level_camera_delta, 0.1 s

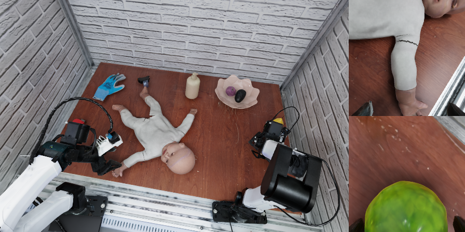R 437 814 366, 46 83 31, 59 -2 -81, 87. L -218 729 289, 60 77 22, 46 -11 -88, 73. Camera 846, 2 83 56, 100 -2 0

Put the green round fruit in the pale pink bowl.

R504495506502500499501 L500500500500500500499
